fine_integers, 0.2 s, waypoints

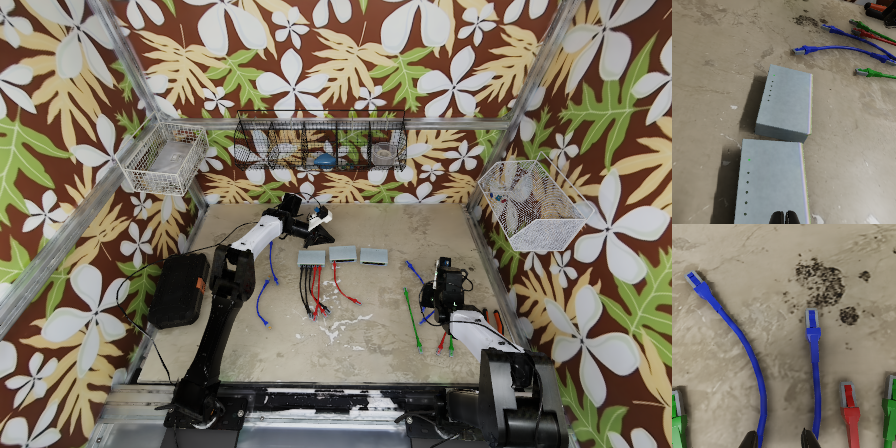R 333 -328 73, 65 -13 -75, -17 -99 2, 24. L 508 5 95, -5 -90 -43, -98 -4 20, 0. Camera -97 -48 886, 65 4 -76, 4 -100 -2
33262,-32847,7287,28523,-2264,10829,2449,50807,514,9462,16174,-13619,8000,0

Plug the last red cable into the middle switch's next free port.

31250,-34219,6660,29042,-1576,10519,2480,50790,257,6909,16867,-13340,7366,0
